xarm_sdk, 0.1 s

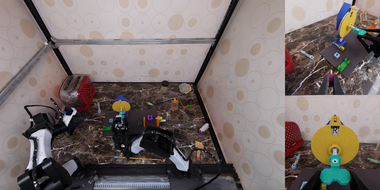R 287 78 149, 100 7 -1, 7 -100 0, 45. L 241 303 207, 65 -61 -45, -68 -73 1, 9. Camera -127 -56 885, 64 -1 -77, -1 -100 0
right.set_servo_cartesian([287.5, 78.5, 149.1, -179.8, -89.5, 3.6])
right.set_gripper_position(399)
left.set_servo_cartesian([240.6, 302.8, 206.6, 178.6, -63.3, -41.6])
left.set_gripper_position(78)

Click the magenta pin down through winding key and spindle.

right.set_servo_cartesian([288.6, 78.2, 152.9, -87.7, -89.7, -88.5])
right.set_gripper_position(296)
left.set_gripper_position(0)
